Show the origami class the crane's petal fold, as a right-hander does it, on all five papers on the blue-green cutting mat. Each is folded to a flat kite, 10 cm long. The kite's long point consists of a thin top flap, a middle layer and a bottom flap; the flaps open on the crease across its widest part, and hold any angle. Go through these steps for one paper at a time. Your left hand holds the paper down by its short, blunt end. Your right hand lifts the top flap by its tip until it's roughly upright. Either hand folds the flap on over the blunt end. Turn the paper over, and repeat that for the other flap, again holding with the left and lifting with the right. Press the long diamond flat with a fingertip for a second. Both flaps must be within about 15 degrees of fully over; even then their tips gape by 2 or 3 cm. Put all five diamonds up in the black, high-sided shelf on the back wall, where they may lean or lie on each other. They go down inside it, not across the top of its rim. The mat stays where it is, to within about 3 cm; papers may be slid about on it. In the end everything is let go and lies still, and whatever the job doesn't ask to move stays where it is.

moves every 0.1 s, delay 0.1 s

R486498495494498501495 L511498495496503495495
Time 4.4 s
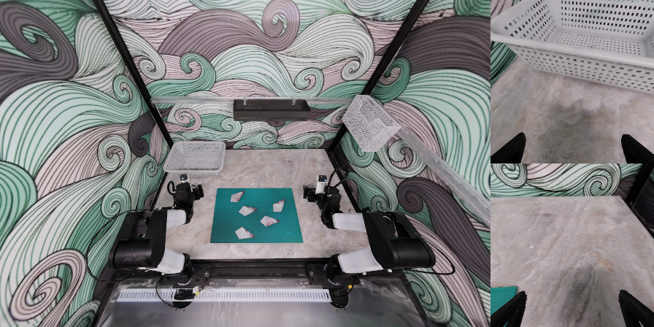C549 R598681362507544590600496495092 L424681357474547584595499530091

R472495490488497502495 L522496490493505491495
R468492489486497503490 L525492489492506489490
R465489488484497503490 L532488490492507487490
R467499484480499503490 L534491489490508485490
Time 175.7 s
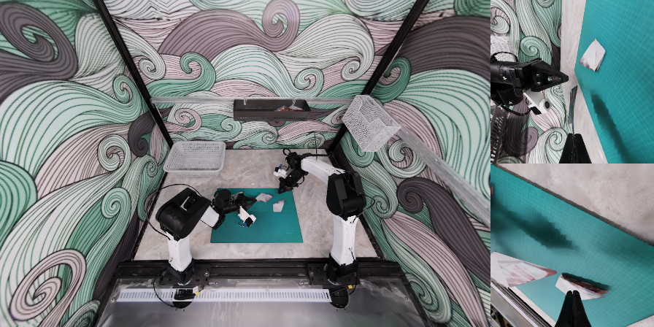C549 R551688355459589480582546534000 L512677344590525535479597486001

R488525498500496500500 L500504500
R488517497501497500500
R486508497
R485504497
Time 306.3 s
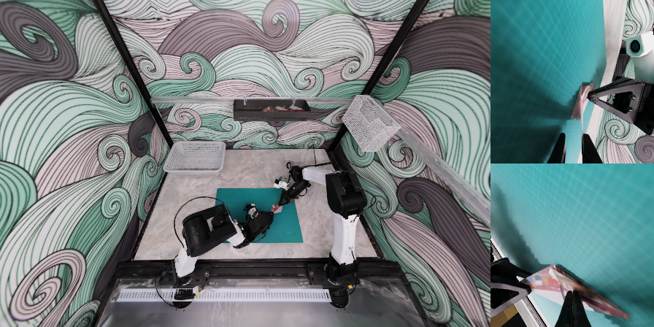C549 R552699343446578468567563539000 L536694325559545567528411536014

R500489499 L506484506510499491500
R498488496498501502500 L504488504506499494495
R497488496497501502500 L502495503504499497495
R497489496497501502500 L500501501502499499495
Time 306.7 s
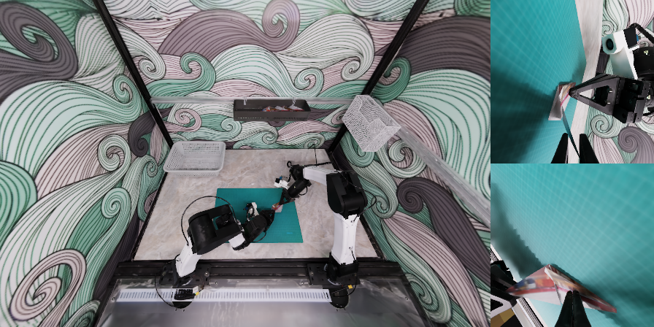C549 R553699344447579469568561540000 L538690327563534570520406527009

R497488496497501502500 L500502501502499500495
R497490496498501502500 L501500501502499499495
R497492495498500502500 L502494503502499497500
R497493496 L502493503502499497500
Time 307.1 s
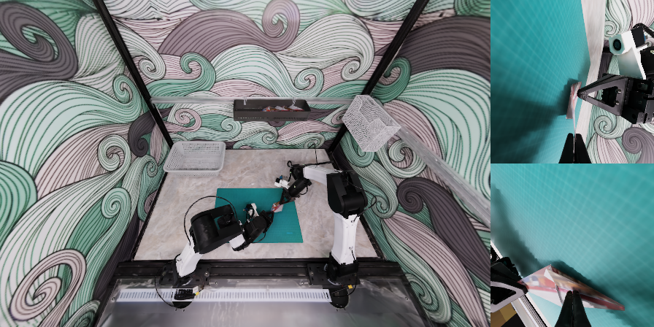C549 R553698344447579468569562539000 L537692327562535570522406527001

R497493497 L502493503501499497500
R497494499 L502494503501499498505
R507488510 L501492502
R517482520 L501489502
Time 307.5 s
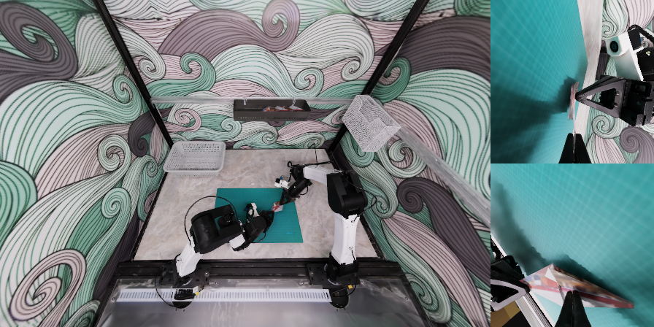C549 R553696343446577466568563537000 L538691327562533571520406526001

R521480524 L501489500
R528485526 L498487499502505502500
R529495519496499499500 L497484499504510504500
R528500516494498498500 L496485497505513506500
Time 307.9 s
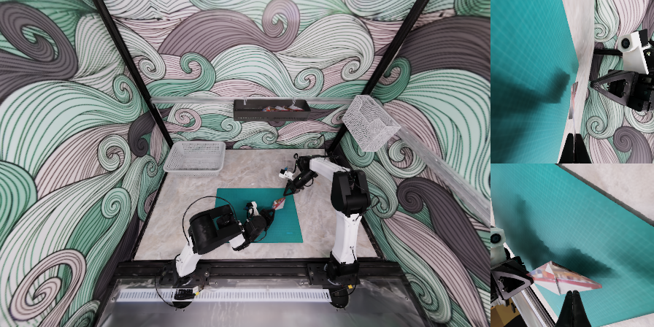C549 R558687353444578472567563539000 L539687328563528572517404523001

R523503509495497498500 L495492496504512507500
R514504499498497493500 L491496497505514508500
R507506491500497490500 L488499498505517509500
R504507490502497488500 L486499500505517509500
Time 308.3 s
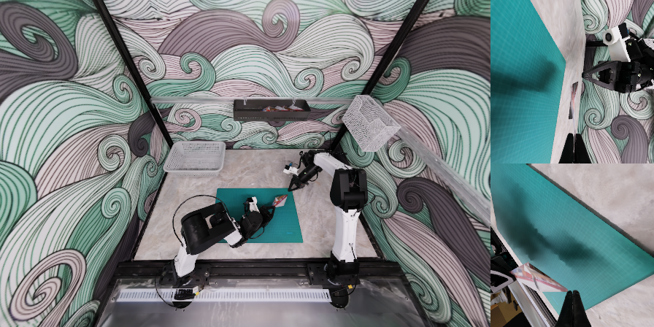C549 R565686357445578471568563538000 L537682330569525568521403514001

R502503495503498490500 L491499497503514507500
R502499501506499491500 L495501492503514506500
R503499503507500492500 L495505491502514506500
R503501501506500491500 L492507494502513506500
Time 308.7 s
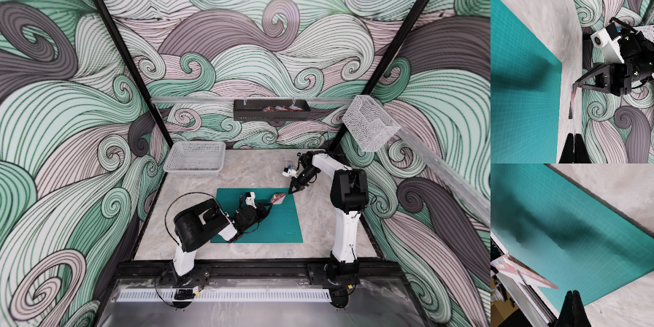C549 R565686354451582469572558539000 L533680332574524563526404505001

R502501502506500491500 L491505497502512505500
R501501503506500491500 L492504496502512505500
R501501502506500492500 L492504494502512505500
R502501503505500493500 L494505493500510505500
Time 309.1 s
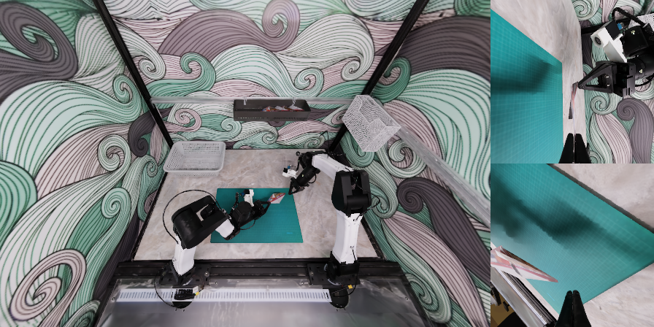C549 R565686353456585472575552541000 L531681334578523558529404499001

R502501504505500495500 L496505491519513516500
R502502505504500496500 L498505490538517527500
R502502505504500496500 L498505491553520536500
R502502504503500497500 L497505492561522540500
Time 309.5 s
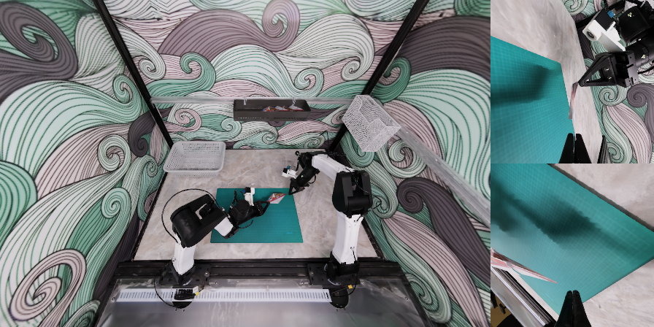C549 R565686353459587473576549542000 L529681335580522555541412475001

R502501504503500497500 L497505492566522542500
R501501503503500498500 L497505492568523543500
R501500502 L496505493569522544500
L496505493569522544500
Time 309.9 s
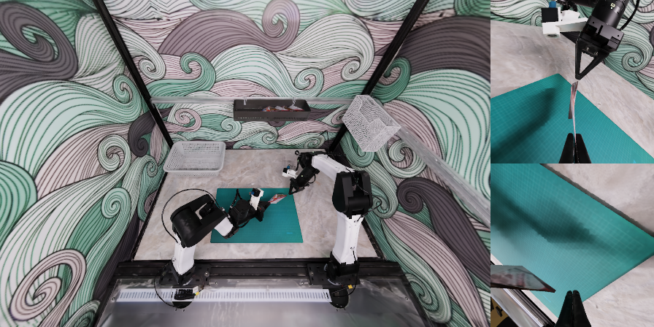C549 R566686353460588475577547543000 L528681337582520553557466425001

L496505493569522544500
L496505493570522544500
L496505493570522545500
L496505493570522545500
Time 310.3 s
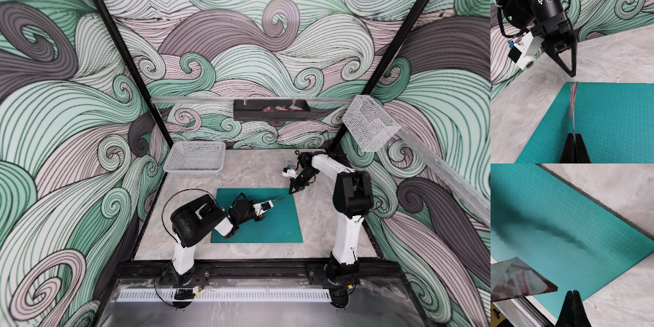C549 R566686354461589476577546544000 L528679338584520550538544419001

L496505494569522544500
L496505494569522544500
L496505493549517533500
L496505494529512521500
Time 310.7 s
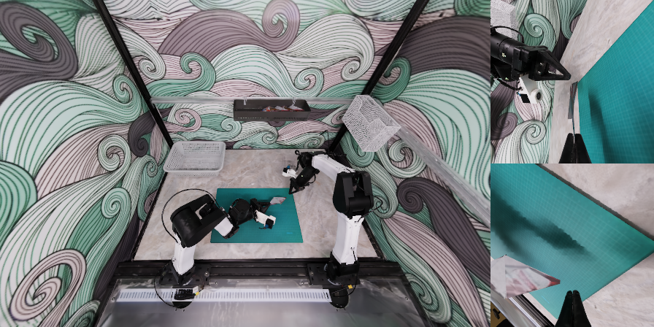C549 R566686354461589476577546544000 L529676338585522548496593465001

L496505494512507512500
L497505493503505507500
L497505493499504504500
L497505493497503503500
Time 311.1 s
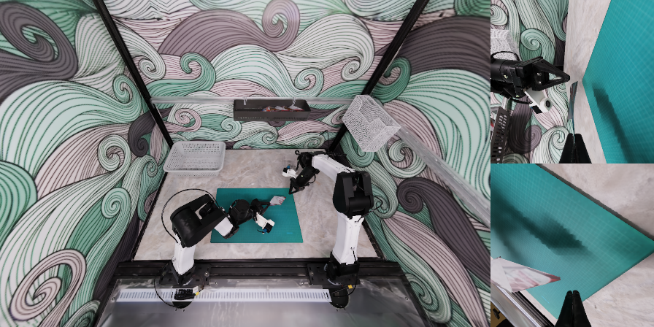C549 R566686354461589476577546544000 L529675338585523548483597485001

L497507494496503503500
L497508495495502502500
L498508497496501502500
L499505498497500501500
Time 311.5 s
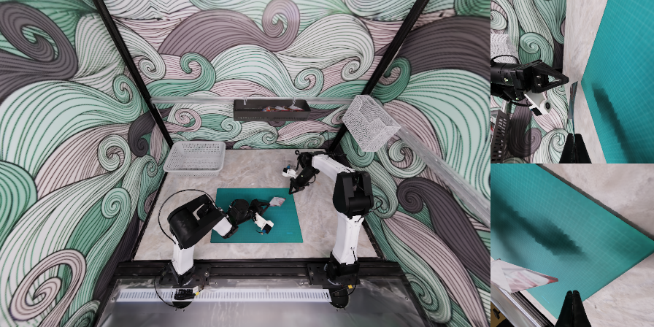C549 R566686354461589476577546544000 L528676337586525545480597484001

L500502499
hold
hold
hold
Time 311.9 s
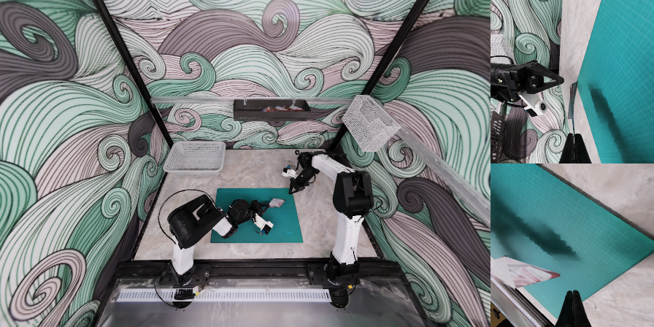C549 R566686354461589476577546544000 L528677337585527545479596483001

R498510496 L500500500
R496520491
R494527488 L500501500
R492527492 L501502500
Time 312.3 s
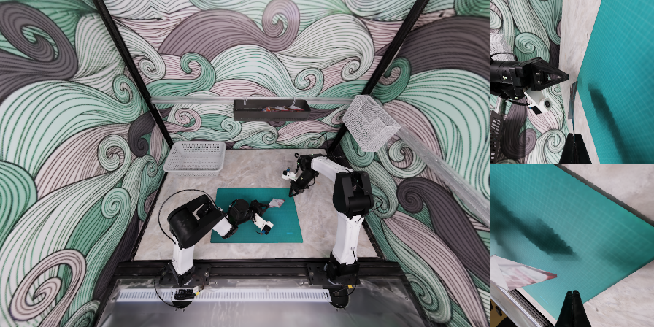C549 R566690350461588473578547542000 L528677336585527545479596482001

R490516500505500501500
R489505505506501501500 L501502501
R487498506506501501500 L500503501
R485496503505501501500 L500503500
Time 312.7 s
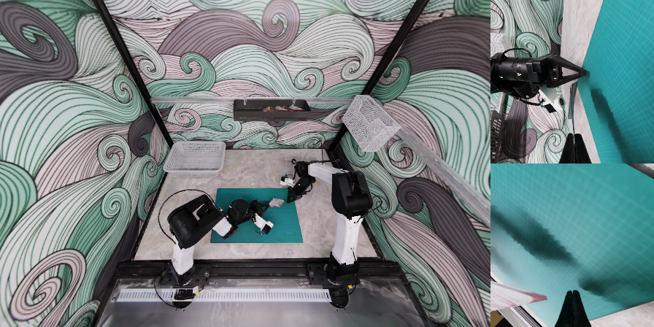C549 R564697347462588472578547543000 L528677336586526545480596482001

R483497499503501501500 L501503500
R482498498 L501503500
R487498500 L500503500
R490496501502501502500 L500505501
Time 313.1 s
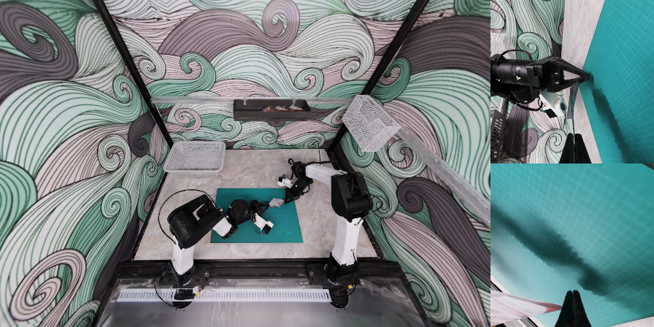C549 R560697346463589474578545544000 L528676337586525545481597483001

R492495502502501503500 L499511500
R492494502502500503500 L498516499
R492494501 L498518499
R492494500500500503500 L497518499
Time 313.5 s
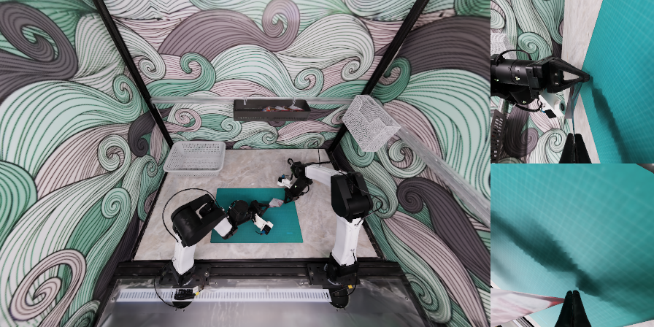C549 R560697346464590476579543544000 L528678337586524545481597483001

R492493499500500504500 L497519498
R491493498500500504500 L497520497
R498493503499500504500 L499515498
R504494506499500504500 L500509499
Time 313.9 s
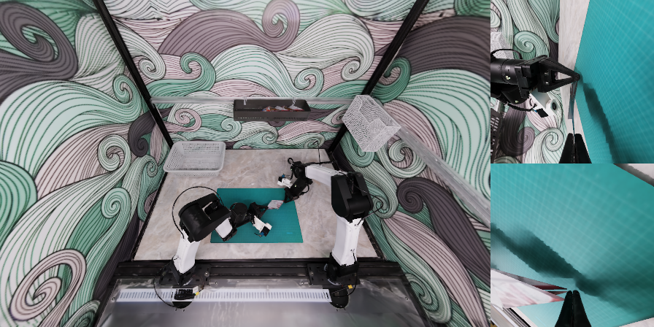C549 R561697347464591477579542544000 L527683336585525546481597483001

R508496508498500504500 L502500500
R511499509499499503500 L502500500
R514504510 L502500500
R516508508
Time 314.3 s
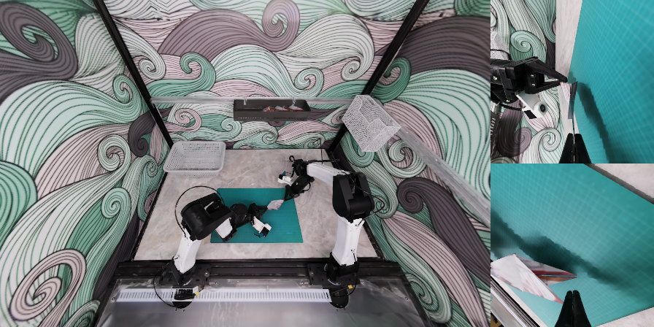C549 R560693348459588477576547544000 L526684336585526546480596482001

R517509507498500497500 L502500500
R517510506498500496500 L502500500
R517509505497500496500
R518508506498500496500
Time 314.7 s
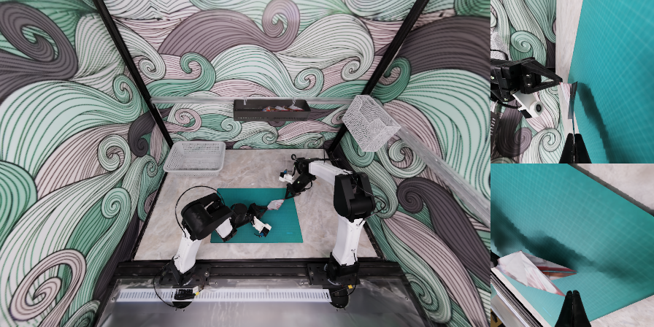C549 R561691349458588477576548545000 L527684336585526546480596482001

R518510506498500496500
R516512505498500496500
R514514504498500496500
R513514504498499496500
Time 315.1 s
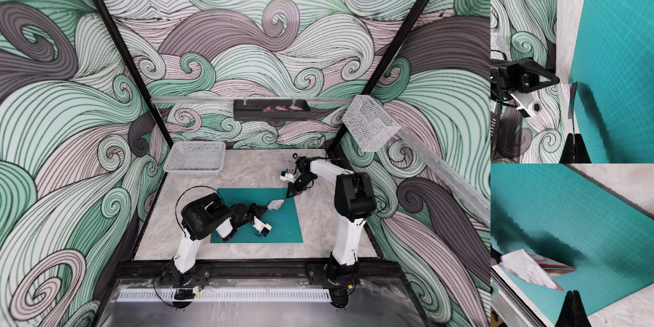C549 R562690350458588477576548545000 L527684336585525545481597482001

R513515505498500496500
R513515505498500496500
R512514503498500496500
R510510502499499496500
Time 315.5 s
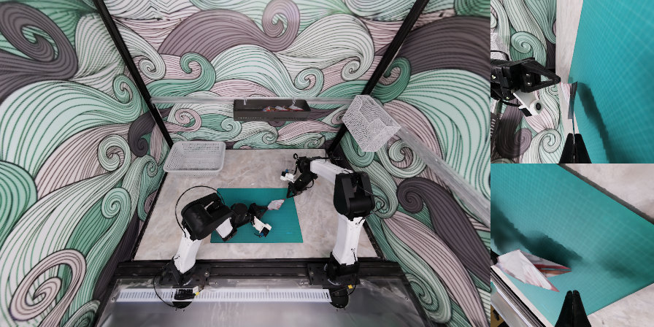C549 R563691351458587476576548544000 L527684336585526545480596482001

R506505501500499496500
R504501501
R502501500
hold
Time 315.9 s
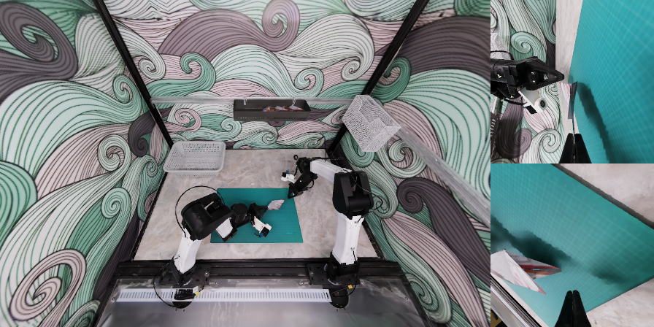C549 R565693351461589476577546544000 L527684336585526545480596482001

hold
hold
hold
L500500500500500500519
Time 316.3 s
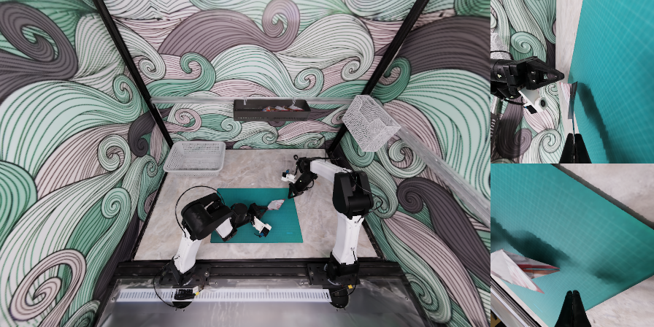C549 R566693351462589476577546544000 L527684336585526545480596482001

L500500500500500500519
L500500500500500500512
hold
hold
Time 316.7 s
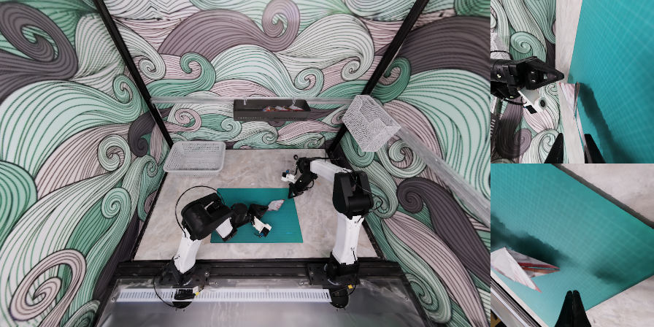C549 R566693351462589476577546544000 L527685336585526545480596482019

hold
L495502497496500506500
L490504494493500513500
L485503492490500518500
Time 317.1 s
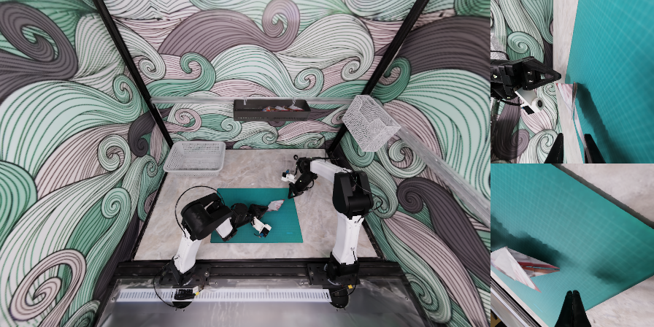C549 R566693351462589475577546544000 L526686336585530544477595480019

L483500491489500520500
L474504486491500517500
L465507482493499513500
L462500481495499508500
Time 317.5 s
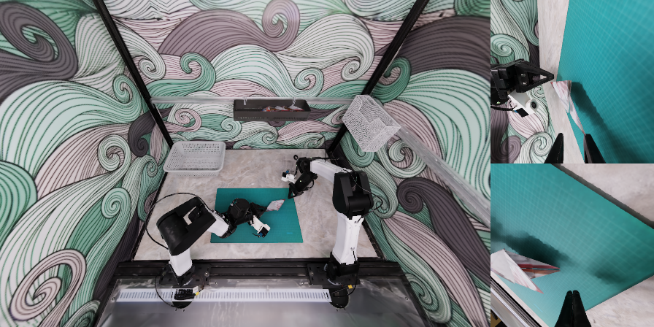C549 R566693351462589475577546544000 L523682333580544541464590474019

L465490483496499505500
L480486490480489492500
L489491494463478481500
L493503494446469473500
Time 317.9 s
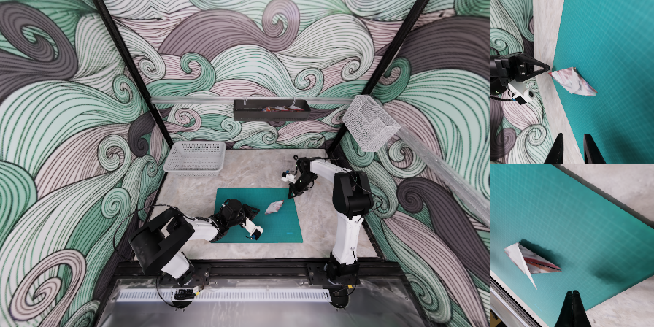C549 R566693351462589475577546544000 L515679329578547541466587465019

L494506495438463468500
L495503496435460465500
L495502497433458464500
L496501498432458463500
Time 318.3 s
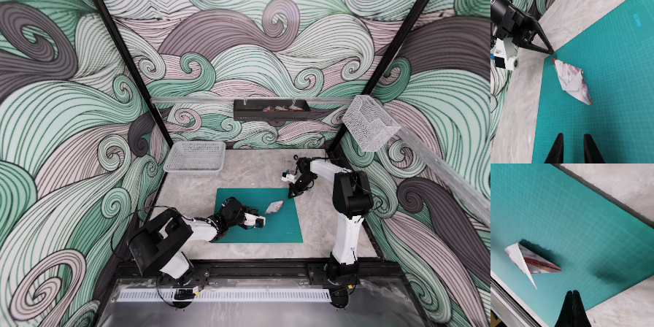C549 R566693351462589475577546544000 L513681329578547542508558419019

L496500498432457463500
L496500498432457463500
L496499499433457463500
L497498499433457462500
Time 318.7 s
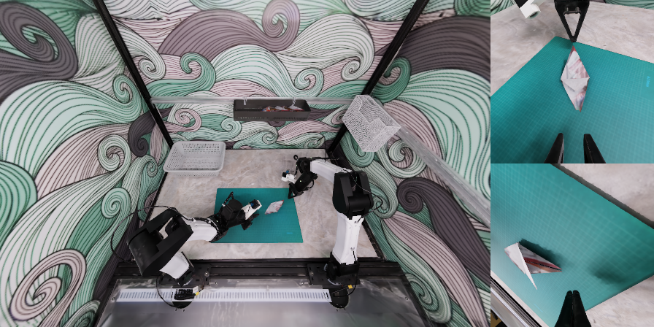C549 R566693351462589475577546544000 L512684327576548544554492416019

L497498500433456462500
R498500500499500504500 L497498500433456462500
R497500499497500508500 L496498500434456463500
R496501498495500511500 L510501506448465473495
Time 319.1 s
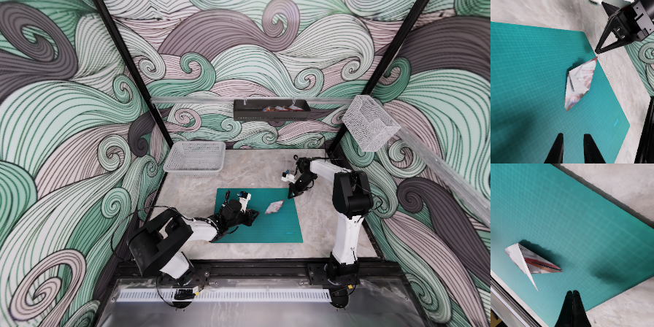C549 R565693351461588475577547543000 L513685325574549546565431469019

R497500498494500512500 L523505512462474484495
R497498498496499510500 L523504513477484492491
R496497497496499510500 L525505513484488497492
R495496497497499509500 L520507512487489500494
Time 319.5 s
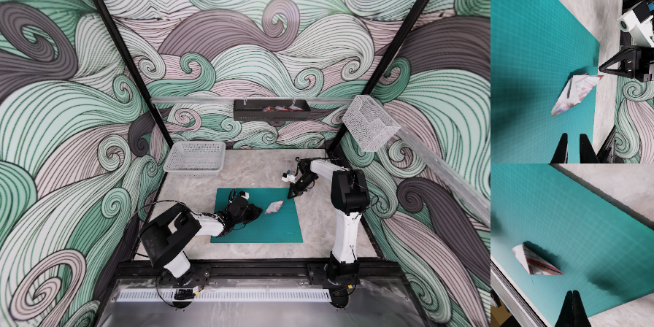C549 R565695351453583471573556539000 L520685327572553544554417512009

R495497497497499509500 L521509512488491502495
R497498497497499507500 L513507509491493502500
R498497497498499505500 L508507507493493503500
R499497498499499504500 L507508506493494503500
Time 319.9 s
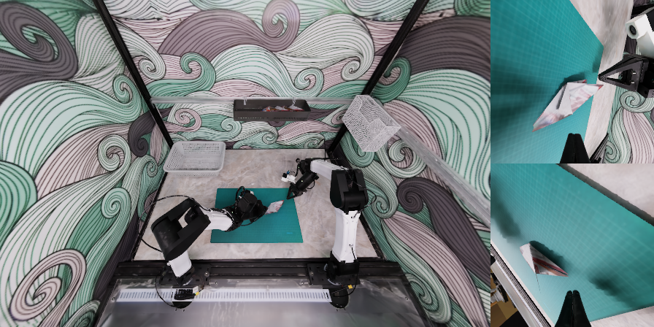C549 R564695351448579468570561538000 L528686330570557543552418524000

R499497498500499503500 L509508506494494503500
R500497499 L509506506495495502500
R500498499 L507505505496495502500
L506505505496496502500
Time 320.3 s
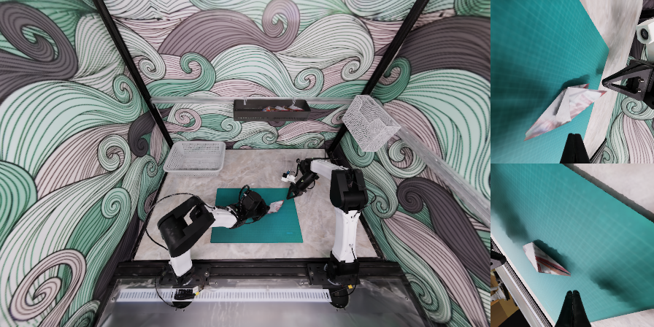C549 R563694350446578467568563538000 L531687331568561542552420531000

L506504505497496502500
L506504505497496502500
L504504503498497502500
L502503502498497502500
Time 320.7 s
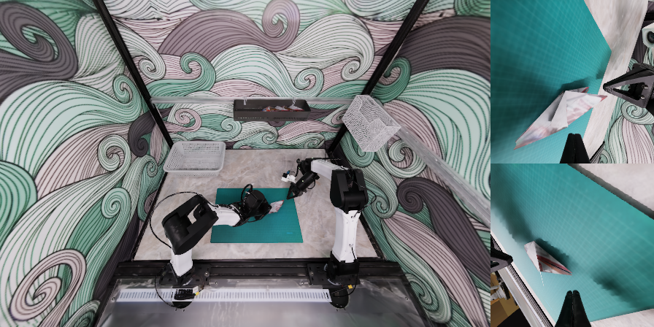C549 R563694350446577467567564538000 L533688333567562541552422534000

L500503502499497502500
L499502502
L499502502
L499502502
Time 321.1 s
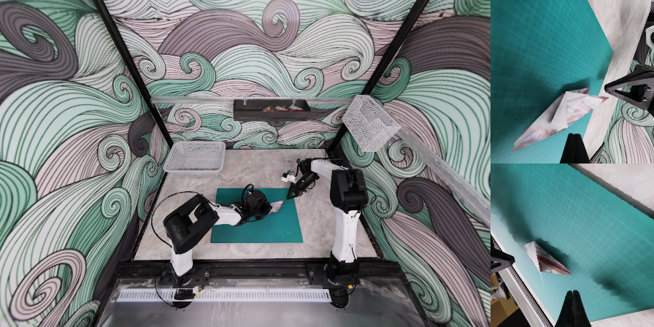C549 R563694350446577467567564538000 L534688333566563541552423536000

hold
hold
hold
hold
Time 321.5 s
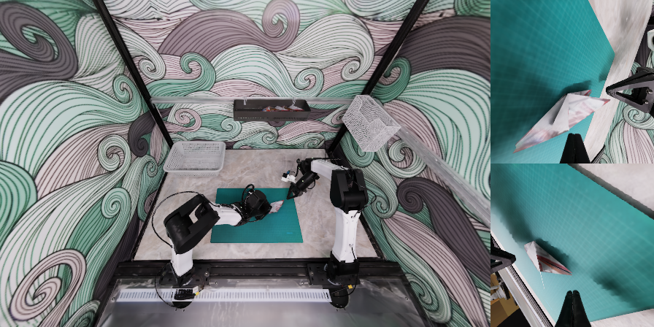C549 R563694350446577467567564538000 L534689333565564542552423537000

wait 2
R499503499 L501503499
R498505498 L501506499500499500500
R497507497500499500500 L501509499500498500500
R496509496 L501510499501497499500
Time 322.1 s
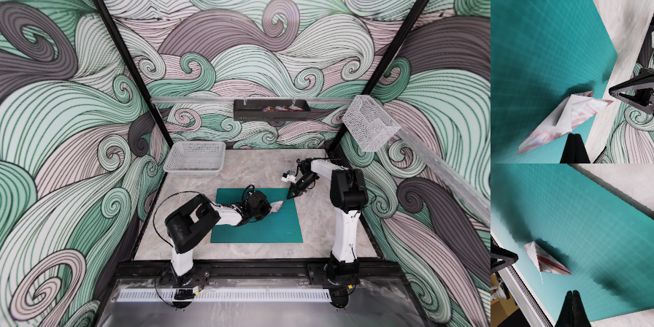C549 R563694350446577467567563538000 L534690333564565542553424537000

R496510495 L501510501501498498500
R497510495500499500500 L500511501501498498500
R497508496 L498513500
R497506497 L497514500
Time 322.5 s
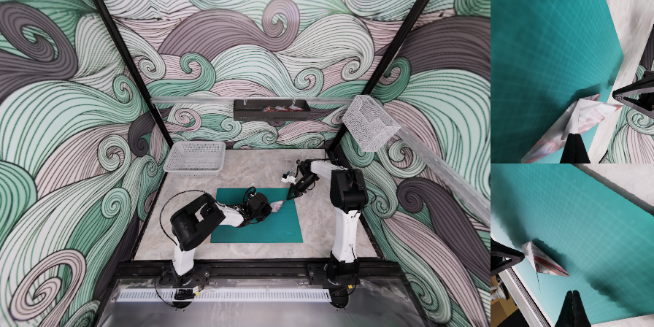C549 R563696350446577467567564538000 L535693333563565543552424538000

R493505495 L497510499
R489505493 L496510497
R484502491 L494510496
R482498492 L494510496
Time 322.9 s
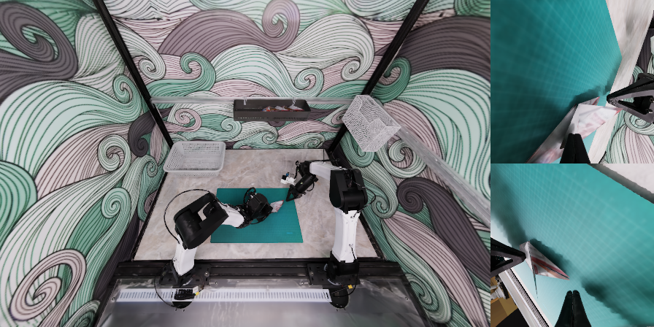C549 R562697348446577466567564538000 L536694334564562544550422537000

R483488493 L493510495
R485477496 L493510495
R483466496504501500500 L493509496
R481460494503501501500 L494509496498500503500
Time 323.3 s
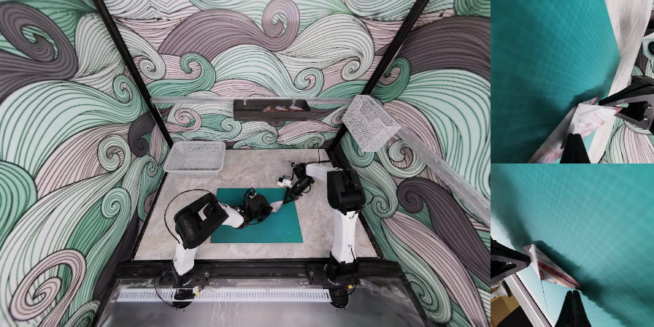C549 R558697345447577464567564538000 L536694334565561545549421537000

R475461488 L494509496498500503500
R471465483 L495509496498500503500
R466474480 L495509496498500503500
R464482477 L495508497498500503500
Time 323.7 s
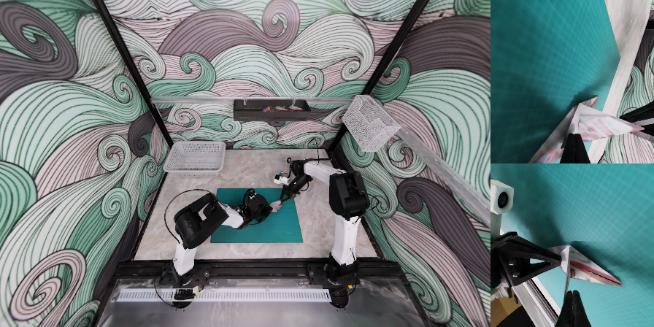C549 R550688342447578465566563540000 L535694333565561545549421536000

R468492481 L495508497498500503500
R472498487502503501500 L495508497498500503500
R482498496503503501500 L496508497498500503500
R490495502504503501500 L496507497498500503500
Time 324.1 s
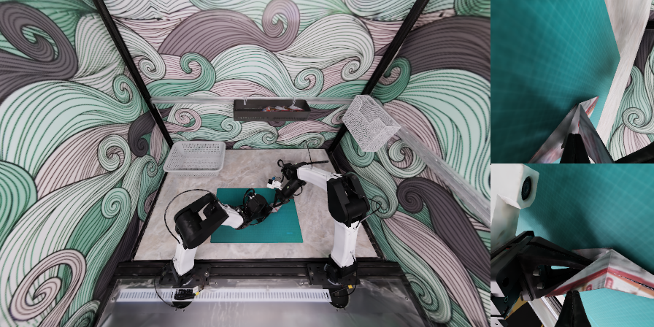C549 R541688334449577462567564538000 L535694333565561545549421536000

R506499512505503502500 L496507497498500503500
R519506518505502502500 L496507497498500503500
R522508518504501502500 L497506497
R522517516503500501500 L497506497
